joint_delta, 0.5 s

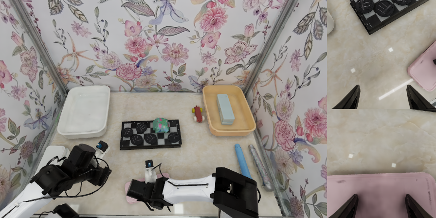R joints 76 96 51 -29 30 58, 160 -9 41, 55 12 -83, 22 -98 0, 71. L joints -33 45 40 -51 -3 -5, 188 191 143, 49 -26 -83, -47 -89 0, 70. Camera -128 -48 898, 64 -1 -77, 0 -100 1

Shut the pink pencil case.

R356169420349416262505 L500500500500500499499
